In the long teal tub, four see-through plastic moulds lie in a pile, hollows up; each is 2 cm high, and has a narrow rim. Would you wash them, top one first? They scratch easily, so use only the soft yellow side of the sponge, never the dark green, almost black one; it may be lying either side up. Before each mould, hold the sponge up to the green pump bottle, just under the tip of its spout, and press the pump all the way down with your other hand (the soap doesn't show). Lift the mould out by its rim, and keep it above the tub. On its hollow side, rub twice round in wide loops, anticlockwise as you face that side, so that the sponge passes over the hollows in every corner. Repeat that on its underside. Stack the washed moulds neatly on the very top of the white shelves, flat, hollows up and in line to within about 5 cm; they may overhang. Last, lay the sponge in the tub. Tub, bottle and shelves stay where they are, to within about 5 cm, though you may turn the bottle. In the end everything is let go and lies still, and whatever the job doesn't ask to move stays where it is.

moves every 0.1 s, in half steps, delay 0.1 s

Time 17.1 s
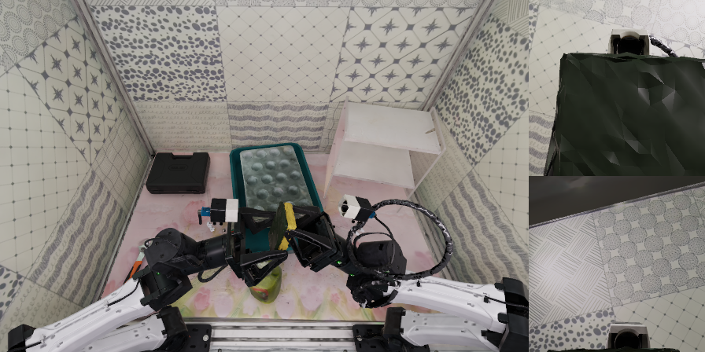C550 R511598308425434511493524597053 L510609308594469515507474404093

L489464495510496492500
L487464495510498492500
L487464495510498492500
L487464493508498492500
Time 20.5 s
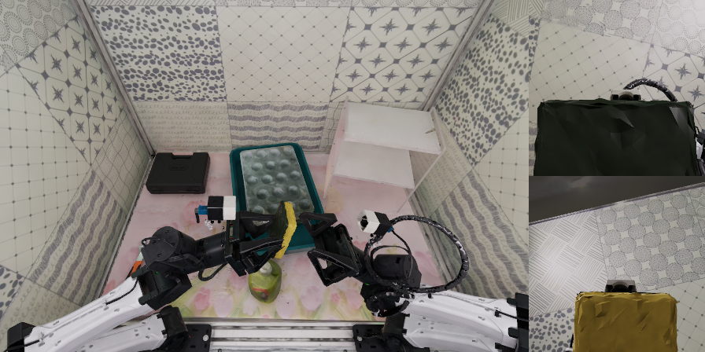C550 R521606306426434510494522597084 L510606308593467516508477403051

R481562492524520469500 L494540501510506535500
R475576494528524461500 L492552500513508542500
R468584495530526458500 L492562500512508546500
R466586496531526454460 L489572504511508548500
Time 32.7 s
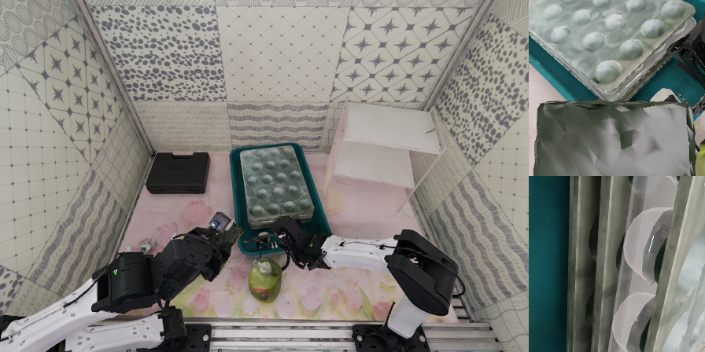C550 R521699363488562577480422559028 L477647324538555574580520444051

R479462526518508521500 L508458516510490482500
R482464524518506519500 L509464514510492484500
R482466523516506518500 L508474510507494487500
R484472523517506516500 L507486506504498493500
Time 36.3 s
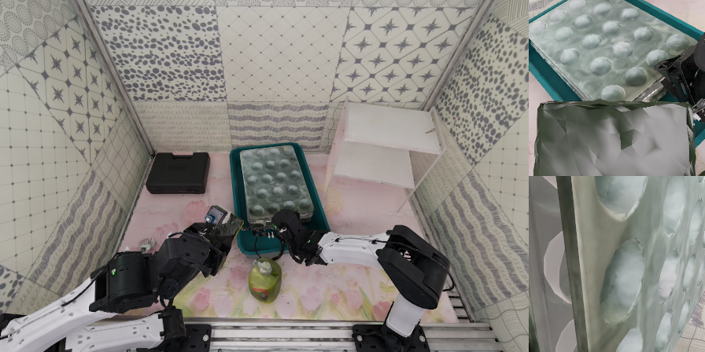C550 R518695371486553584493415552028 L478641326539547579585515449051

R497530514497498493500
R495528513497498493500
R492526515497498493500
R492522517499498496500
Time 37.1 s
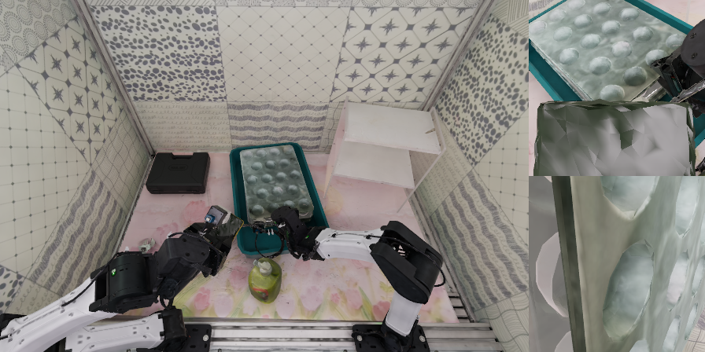C550 R518697374487554583492416554028 L478641326539547579585515449051

R493520504
R495520503
R495520503
R496516501
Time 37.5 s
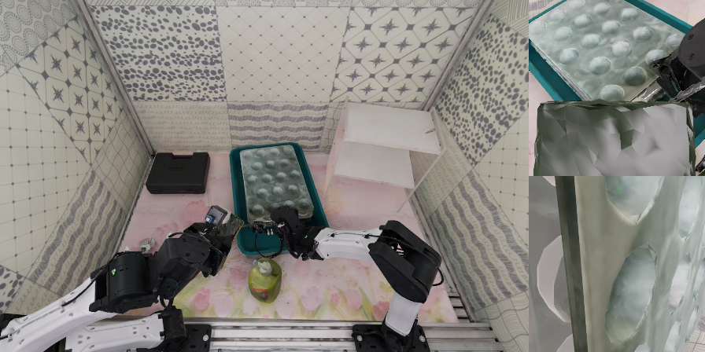C550 R518698374487555583491416554028 L478641326539548579585515449051

R496508501
hold
hold
hold
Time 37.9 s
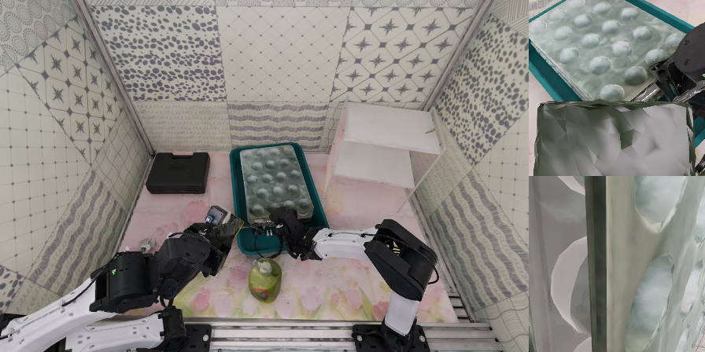C550 R517700374487555583489417554028 L478641326539548579585515449051

hold
R500504500500500500496
R500506500
R500506500500500500473
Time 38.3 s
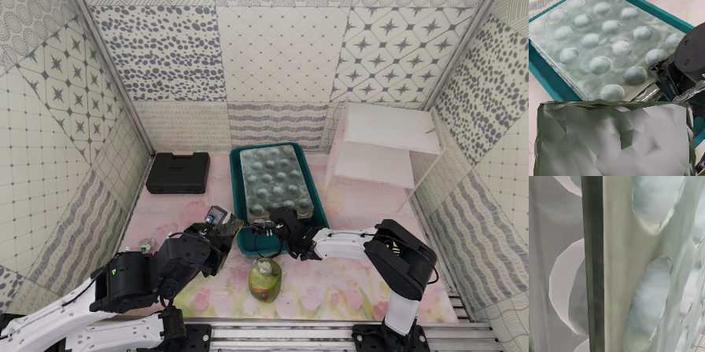C550 R517700374487555583489416554026 L478641326539548579585515449051

R500506498500500500475
R503494495502500500488
R507492487501498496489
R508472483509498498489
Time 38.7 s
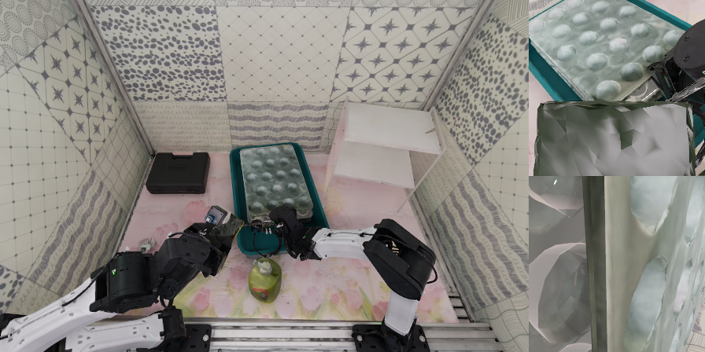C550 R516698376487551585491414551012 L478641326539548579585515449051

R511450480516498500490
R511436478528498503490
R511432480536498502491
R516428483531490501492 L523498514
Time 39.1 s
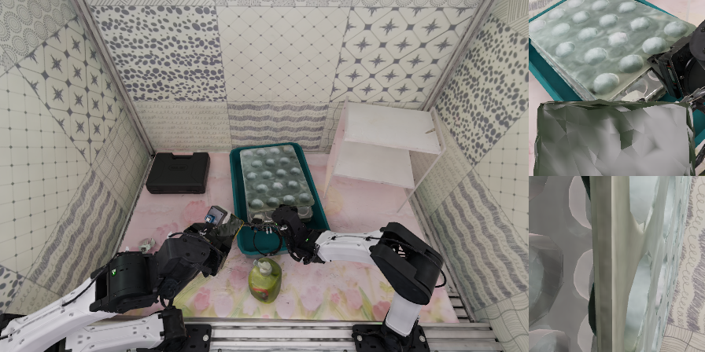C550 R516690375486541590493409541008 L478641326539548579585515449051

R522418485523482499493 L545498527
R533422483523470499494 L560500535
R538434480525460500495 L561496537
R542448479533456502495 L552486533503500495500
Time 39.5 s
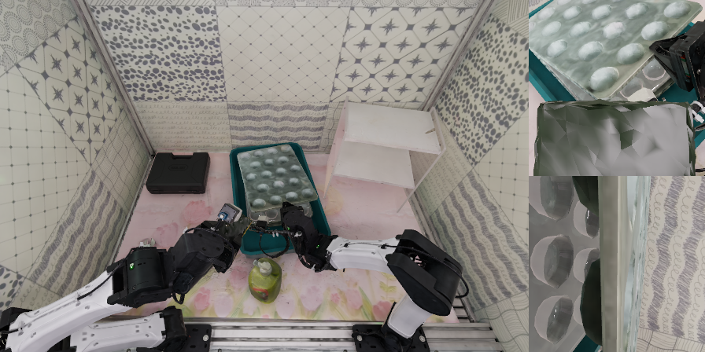C550 R520683373478532592488405530006 L483644329538550578584518448051

R533448475536452502495 L546480531504498493500
R522436468544450506495 L544476531504498491500
R519422463549448510495 L542468532505498489500
R520412458553448510496 L542460532507500487500
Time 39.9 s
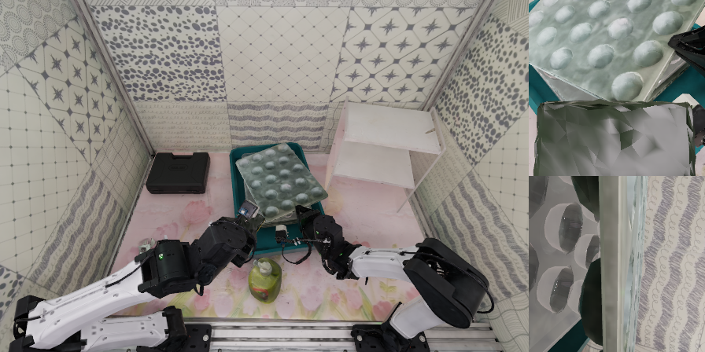C550 R530684370462526589479404519005 L491647333536553577583520448051

R523410454555448511496 L546458531507500489500
R522410450555448511496 L548460532507500489500
R521412445555448509496 L549462534505500489500
R520416441553446509496 L548470534505500489500
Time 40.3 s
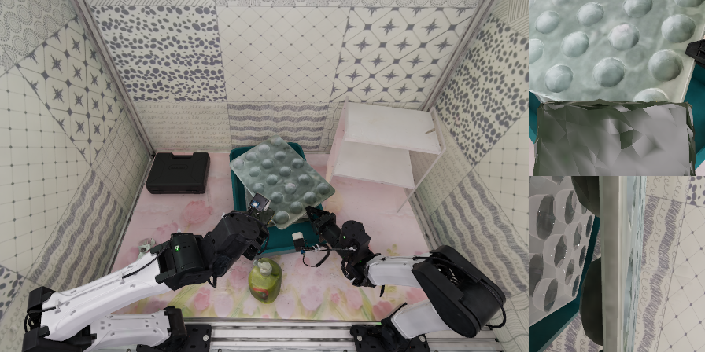C550 R537680367445511583478402499005 L497645336537552577583519448051

R517418436550448506496 L543474535504498491500
R505428444542458506496 L530474528506498491500
R500434440538460505496 L525478526506498491500
R503446445534466502496 L519482525507500489500
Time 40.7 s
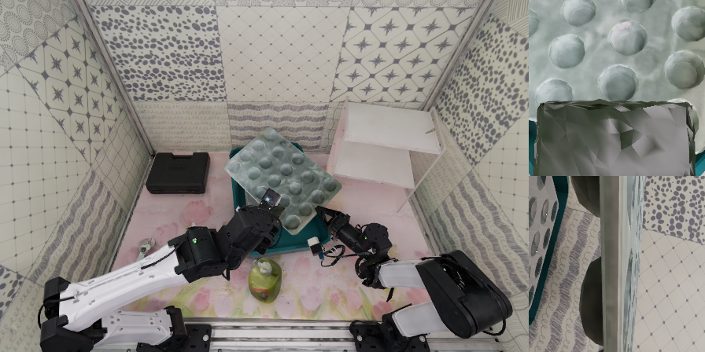C550 R543674363431498573482404481005 L503646340537552577583519448051

R509456447531470501496 L518486527504500491500
R509462455527476500496 L517492523504500493500
R504466456524478502496 L514500520
R503470460522482501496 L512504517
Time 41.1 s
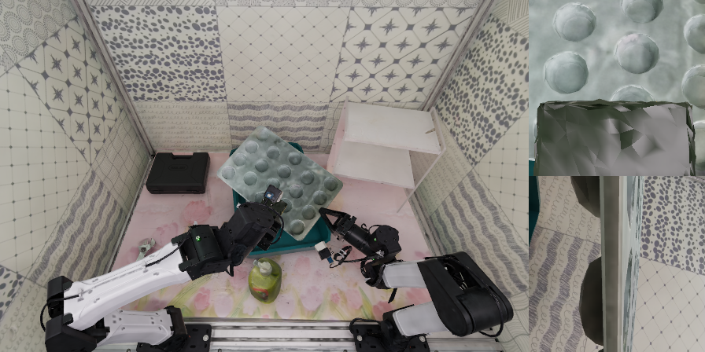C550 R544670359423491564486406469005 L505645342538550578584517448051

R505476462519484498496 L508508518
R508482465517486498496 L508512518
R510484465515488497496 L508512520
R505486470513490499496 L508506516
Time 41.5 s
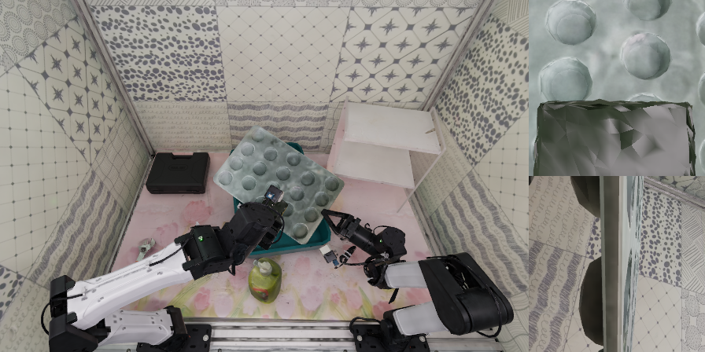C550 R545667356419487558487408462005 L505647343538550578584517448051

R502488474510492500496 L507500514
R499486479510494500496 L505496512
R502490482508496502496 L505496512
R503494486 L504498511
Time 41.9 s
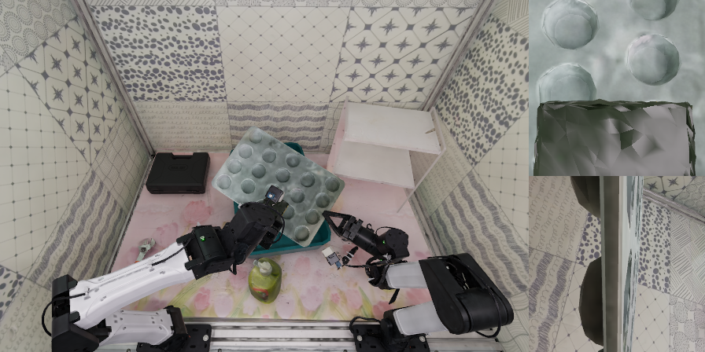C550 R546666354417486554488410458005 L506648344539550578584517448051

R503496486 L504498511
R502498490 L502498509
R501496494 L503500505
R501494496
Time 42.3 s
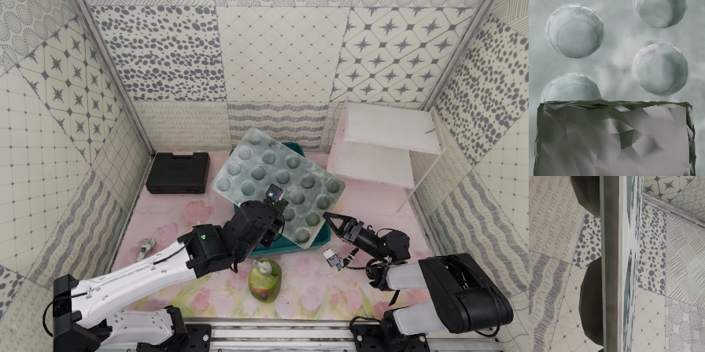C550 R546666353417485554489410457005 L506648345539549578584516448051

R500492498
R500494498
R500494498
R500494498
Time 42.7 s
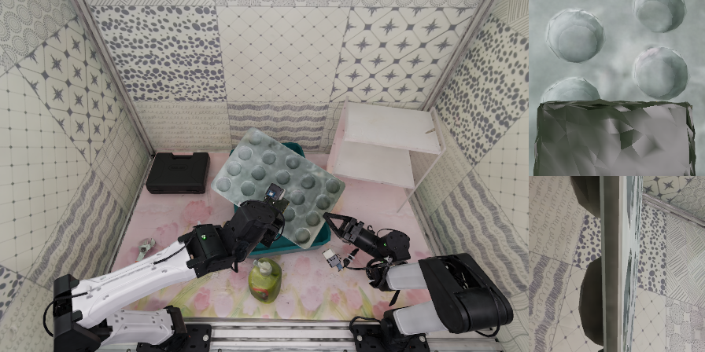C550 R546666353417485553489410458005 L506648345539548578584516448051

R500494498
R500492498
R500492498
R500492498
R500494500
R500496500
R500496500
R500496500
R500496500
R500496500
R500496500
R500496500
R500496500 L505496522501498502500
R502496500 L510492544503496503500
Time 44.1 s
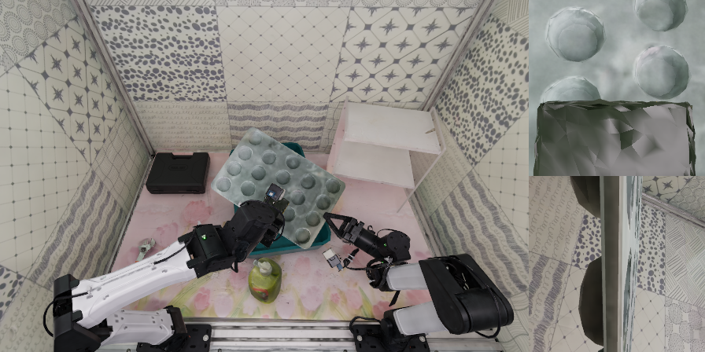C550 R546666353417485553489410458005 L506648345539549578584517448051

R502496500 L517484566505496505500
R500496500 L526464574508498500500
R500496500 L529448577511500496500
R500496500 L530448575513500497500
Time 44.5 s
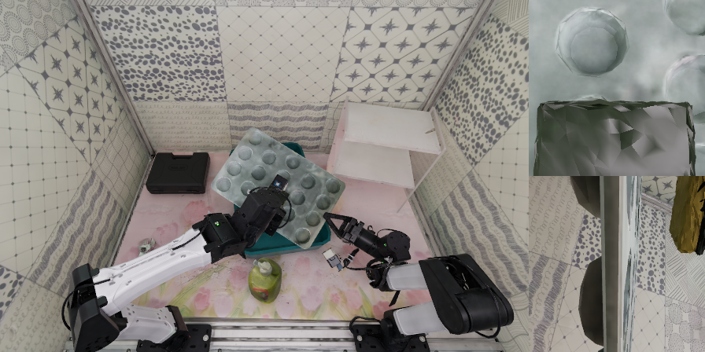C550 R546666353417485553489410458005 L507651356532552579585521452051

R502496500 L528458574511500496500
R500496500 L527468576511500498500
R500496500 L524488571507502496500
R500496500 L521502567506504491500
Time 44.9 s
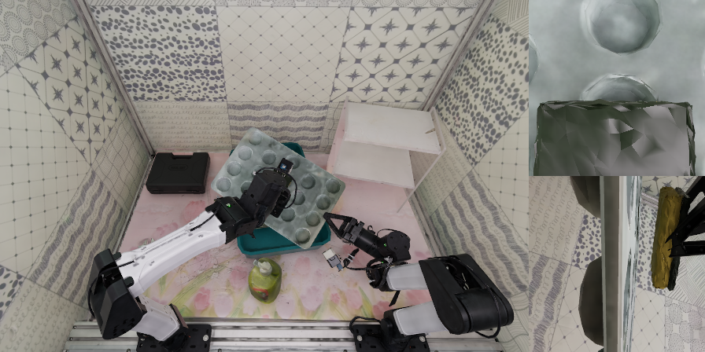C550 R546666353417485553489410458005 L510650368529551581586524454051

R500496500 L517520551503508486500
R500496500 L517530543502510484500
R499494498 L515546532499510485500
R499494496 L516554528497510487500
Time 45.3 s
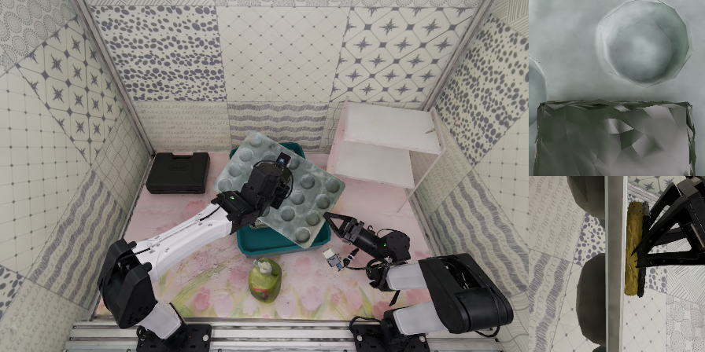C550 R546667353418485554489410458004 L511655376532550581586520453051

R499492496 L516534518498510489500
R498486491508498500497 L512520509497508493500
R496480491510496500498 L522490501
R496480491510496500498 L536468496
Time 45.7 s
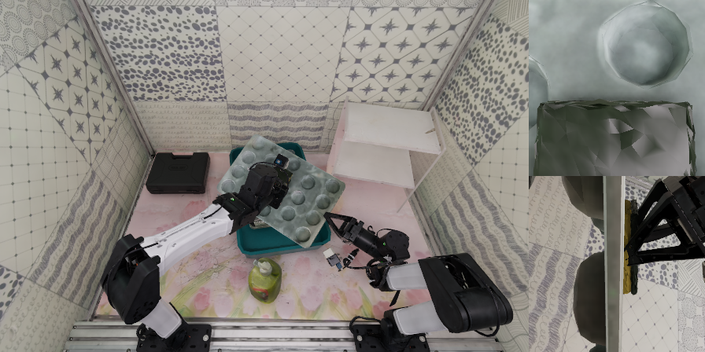C550 R547668354419487557488408462003 L512659379537548579586516451051

R496480491510496500498 L547446493
R496480491510496500498 L554430488
R497486493508498500497 L507446489
R500496502 L456466496
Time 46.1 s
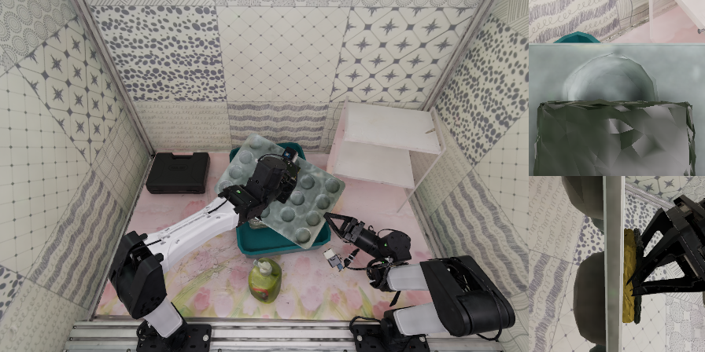C550 R546666352417484554489410457004 L518651379539548579584515449051

R501502504 L429484498
R503504507 L412476498
R503504507 L413470494
R503504507 L415472494
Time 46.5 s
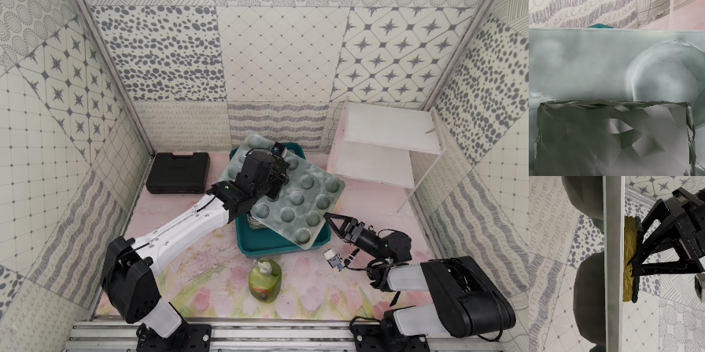C550 R546665352417484553489411456004 L507650381535550579586515452051

R503504507 L448478492502506499500
R503504507 L452488495502508499500
R503504507 L448498502502508500500
R501506504 L435500507502508499500
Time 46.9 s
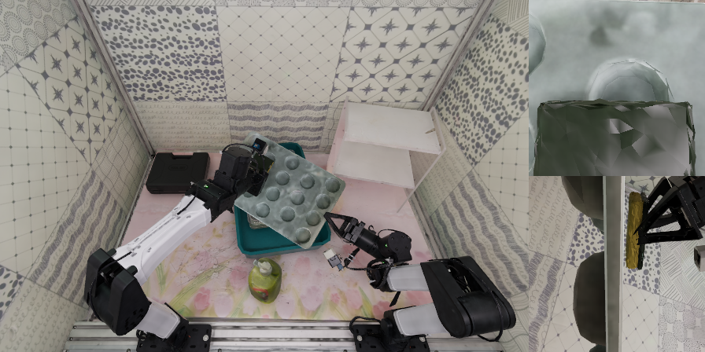C550 R546665352417483553489411455004 L496649382535550579587515452051

R501506504 L435506522505506497500
R501506502 L453514526507510496500
R500504502 L476516523507510497500
L484524525504510499500
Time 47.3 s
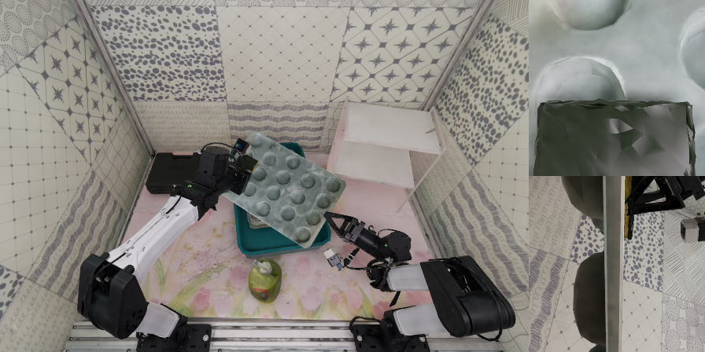C550 R546666353418484555489411457003 L484653386535551579587514452051

L484534531504508499500
L470544503
R497496495 L460550470
R497488493506496501498 L456544444
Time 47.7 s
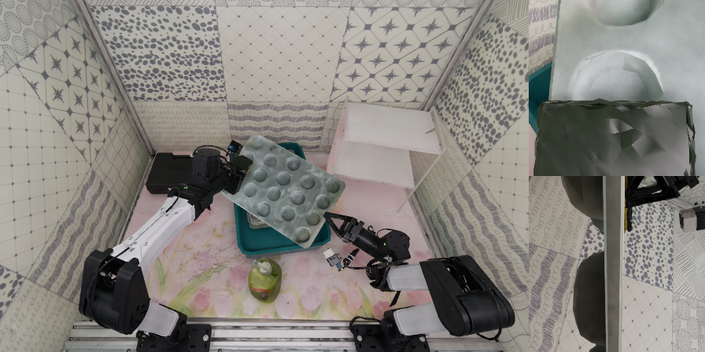C550 R547668354418487556487409460003 L480658389538548579586514450051

R499478494510498502498 L476530427
R501476494512500503498 L500528420
R501476496512500503498 L512522441
R501476496512500503498 L538516451
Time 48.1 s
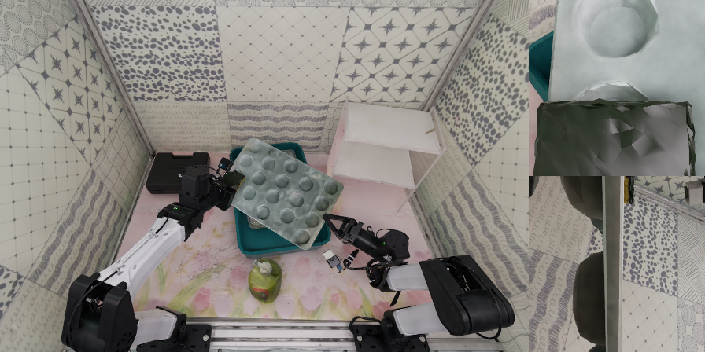C550 R546669353417488555487409461003 L474664378537548579586515451051

R501478496510500502498 L559510458
R501480496510500502498 L575512452
R501480496510500502498 L557512460
R499484496508498502498 L543516467494494499500
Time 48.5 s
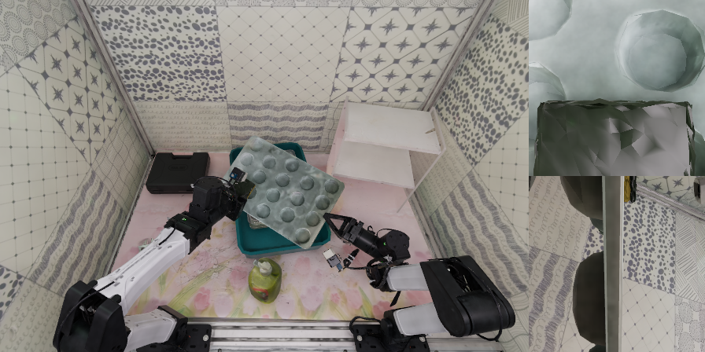C550 R546668353418487555487409460003 L484665372539547579584517448051

R499484496508498502498 L533516473494492499500
R499486496508498502498 L536514471496494499500
R501486496508498502498 L531516472
R501486496508500502498 L524516477
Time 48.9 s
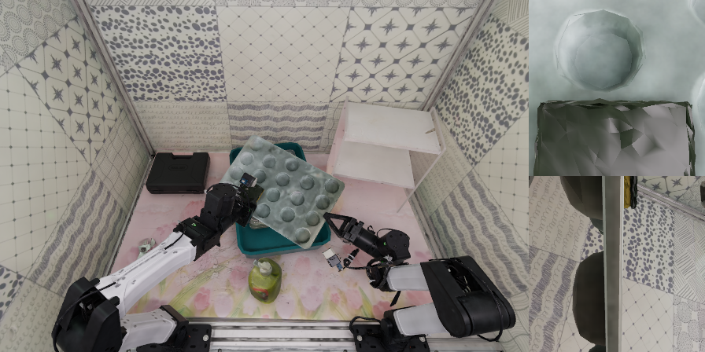C550 R546668353418487555487409460003 L490665368538547580585517450051

R501486496508500502498 L519516480
R501486496508500502498 L519514482
R501486496508500502498 L521514482
R501486496508500502498 L521516482
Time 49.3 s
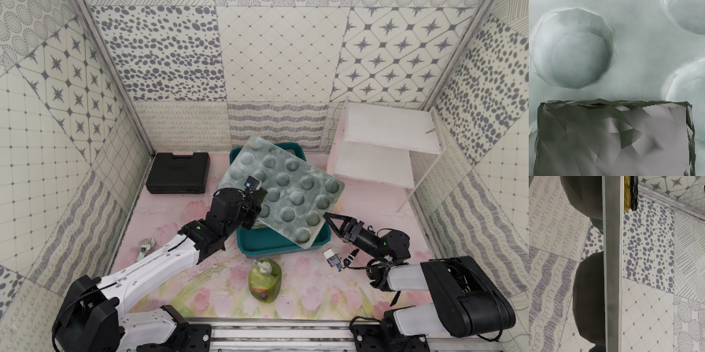C550 R546668353418487555488409460003 L493666366537547580586516451051

R501486496508500502498 L523516483
R501488496508500502498 L518516486494502501500
R501488496508500502498 L513516489494502501500
R501488496508500502498 L508516492494502501500
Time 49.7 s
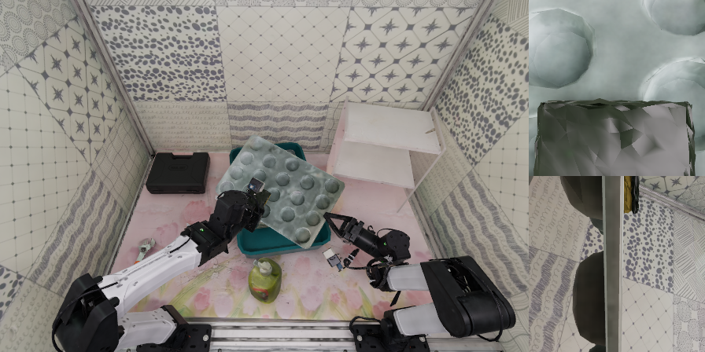C550 R546667353418487555488409460003 L495666365537546580586516451051

R501488496508500502498 L508516492
R501488496508500502498 L508516492494502501500
R501488496508500502498 L508516492494502501500
R501488496508500502498 L508514492
R501486496508500502498 L506514491
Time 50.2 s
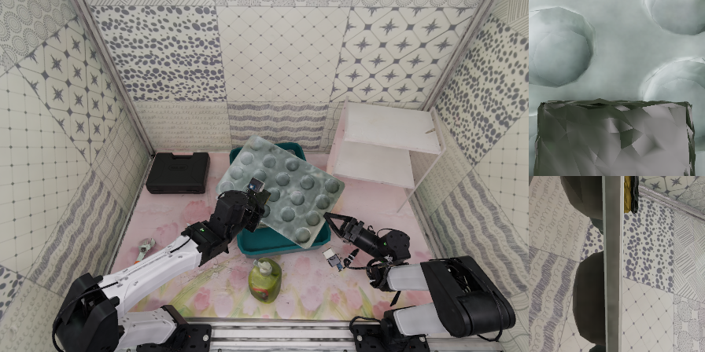C550 R547667353418487555488409460003 L495666365537547580586516451051

R499486496508500502498 L504512493
R499486496510500502498 L501510494
R499486496508500502498 L499510496
R499484496510500500498 L499508498
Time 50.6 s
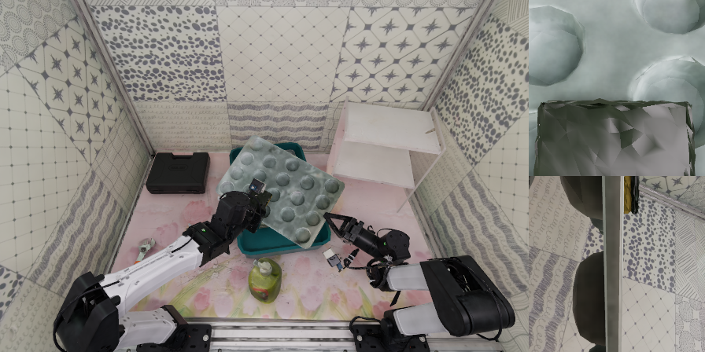C550 R546668353418487555488409461003 L496667364538548580586515451051

R499482494512500501498 L499504498
R499482494512500501498 L499504498
R499482494512500501498 L499504498
R499482494512500501498 L499504498
R499482494512500501498 L499504498
R501482494510500500498
R501482494510500500498
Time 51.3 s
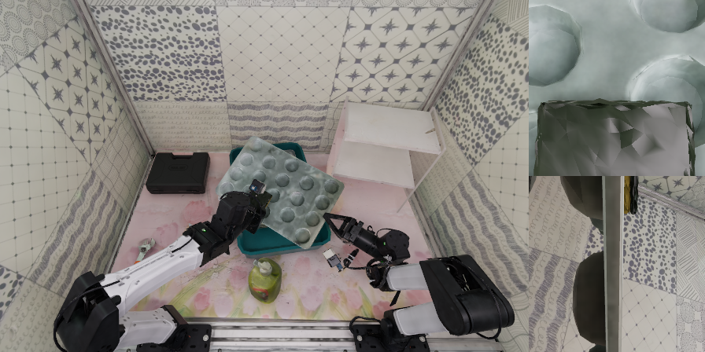C550 R546668353417487555488409461003 L496667364537548579586515450051

R501482496510500502498
R501482496510500502498
R501482496510500502498
R501482496510500502498
R501482496510500502498
R501482496510500502498
R501482496510500502498
R501482496510500502498 L524504485
R501482496510500502498 L549508468
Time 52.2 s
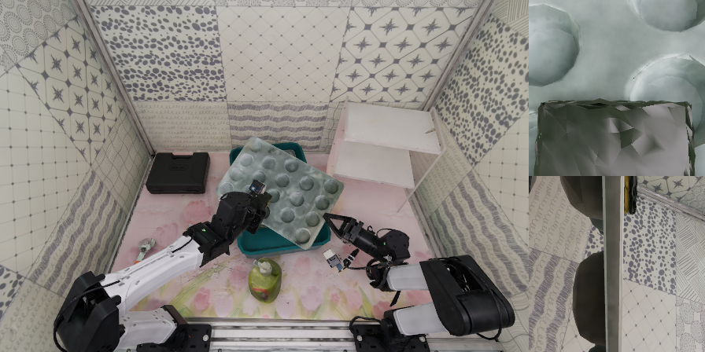C550 R546668353417488555488409461003 L496668364537548579585515450051

R501482496510500502498 L570510455
R501480496510500502498 L552512469
R501480496510500502498 L547510476500492498500
R501478496512500503498 L551506475500490498500
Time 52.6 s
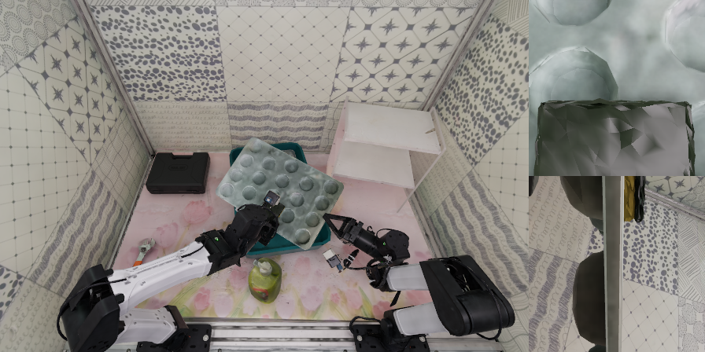C550 R546669353417488555488408462003 L506670356539549578583517447051

R501478496512500503498 L570504463501492496500
R501476494514500503498 L557500474501494496500
R501474494514500503498 L553502476501494496500
R499474494514498503498 L556502472501492496500
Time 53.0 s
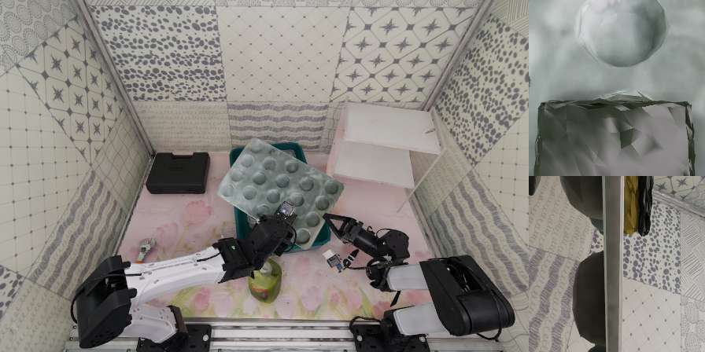C550 R546669354418489556487408463003 L515672349538549578584518448051

R499476494514498503498 L573506460501496496500
R501476494514500503498 L556506472
R501474496514500503498 L552498496499494496500
R501474496514500503498 L556490513499494496500
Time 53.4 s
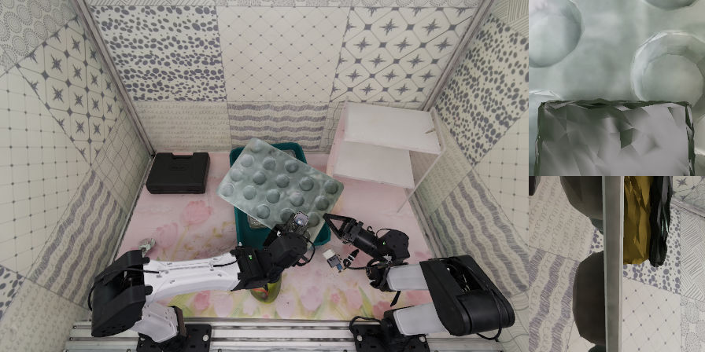C550 R546669354418489556487408463003 L524673343538548579584518449051

R499474494514500501498 L550476541499496496500
R496476491514496501498 L534468564497500493500
R491476486514492501498 L521460577498502491500
R488478483514490501498 L526456588500500492500
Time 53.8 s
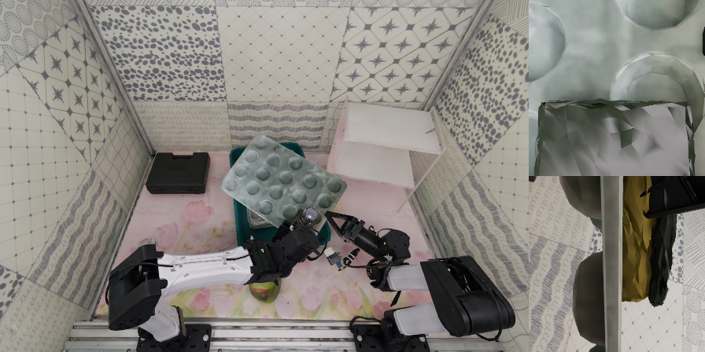C550 R548669355420488559487408463003 L529671347537550579584518449051

R488480483515490499498 L534456592
R490480483515492499498 L535460580
R491480486515492499498 L539462577
R493480486516494500498 L543462578
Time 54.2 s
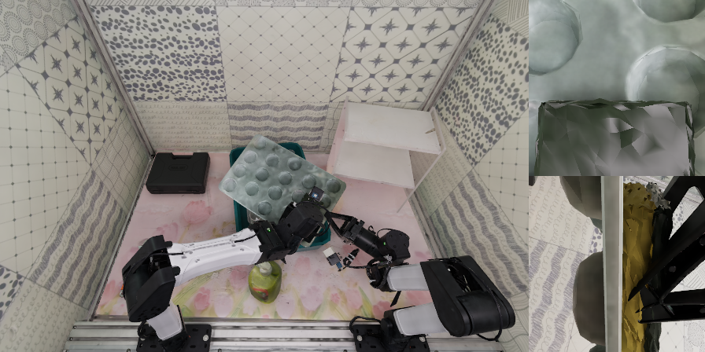C550 R547669355420488558488408464003 L534665357539550577584515448051

R496478489516496500498 L544462576
R498478491516496500498 L554468568
R501478496516500500498 L563474556
R502478499516502500498 L570476551
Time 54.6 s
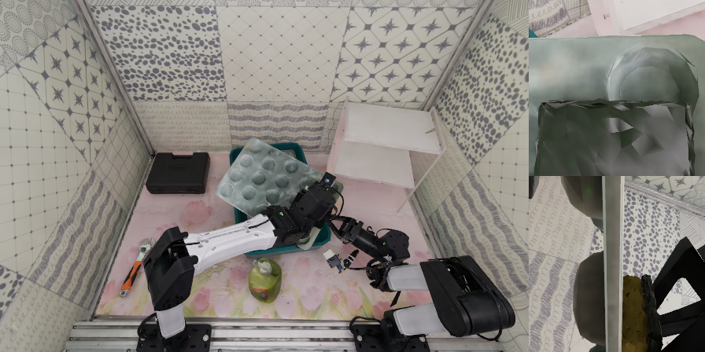C550 R546669353417488555489407464003 L543660365539550578584515448051

R506476501518504500498 L542478557
R506476501518504500498 L513478565
R506476501518506500498 L474480568
R507474504518506500497 L443474577505496497500
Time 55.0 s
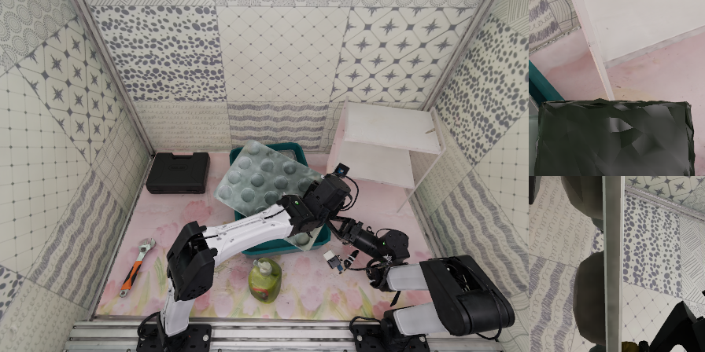C550 R546669353416489554490407465004 L550658371539551577583516447051

R508472502518506500497 L419472582505494497500
R508468502520506501497 L426472569507492497500
R508466502522508501497 L420470569509490498500
R508466502520508503497 L419474565508492500500
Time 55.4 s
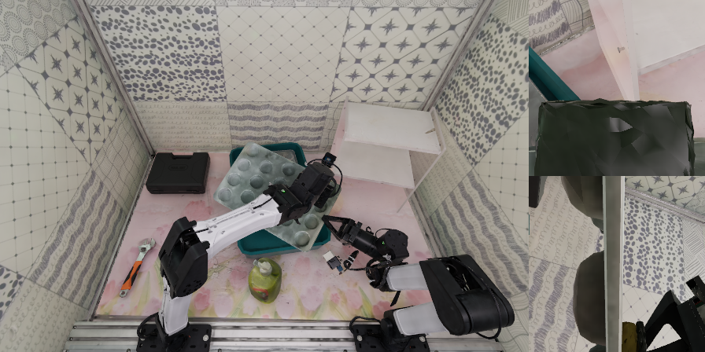C550 R545670353416490553489407465004 L543657378540552575583513446051

R508466502518506504497 L410472569508494500500
R508466500518506504498 L419472563510492500500
R506466499518504504498 L417472565510492500500
R504466499518504504498 L419472563510494500500
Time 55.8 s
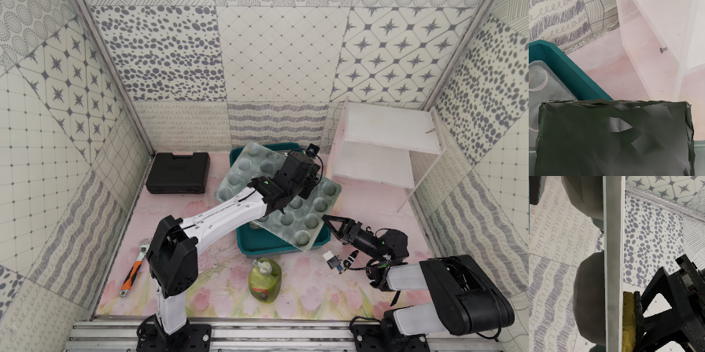C550 R546670353416490554488407464003 L533656385540552575583513446051

R505468497518502504498 L410470569508494500500
R505468497518502504498 L420468561508492500500
R503468495518500502498 L420468561510492500500
R500468492518500502498 L422468560510494502500
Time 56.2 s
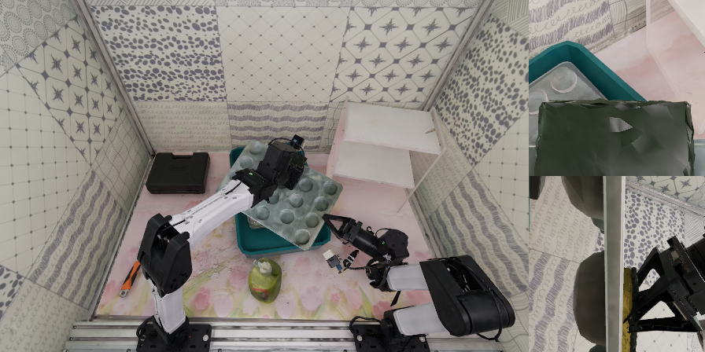C550 R546670354417490555488407465003 L523655392540552576584513447051

R500470492518498502498 L411464565510494502500
R500472492518498502498 L423466558510492500500
R501470494518498502498 L420462559510494500500
R498468491520498503498 L420456561510494500500
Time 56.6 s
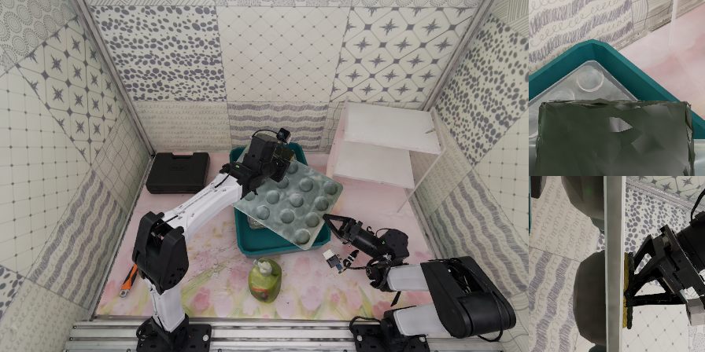C550 R546670354418490556487407465003 L513654398540552575584512447051

R498468491520498503498 L410452569510494500500
R500468492520498503498 L426454561510494500500
R502472492518500504498 L427470538510496500500
R500476492516500504498 L426488519510498500500
